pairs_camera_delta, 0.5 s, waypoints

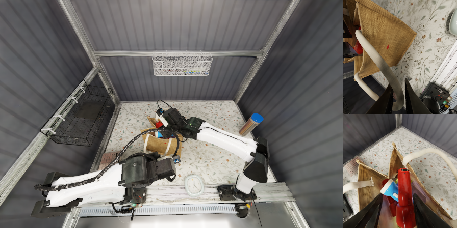R -46 80 661, -52 9 85, 69 -54 48, 57. L -69 228 565, 9 8 99, 27 96 -10, 19. Camera 796, 0 -63 -78

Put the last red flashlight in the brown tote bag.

R: position x=+41 y=-23 z=-58 rotation rx=-0.7 ry=-1.0 rz=-8.4 grip=+1 | L: position x=-1 y=-1 z=-2 rotation rx=+0.4 ry=+0.1 rz=+0.2 grip=+28
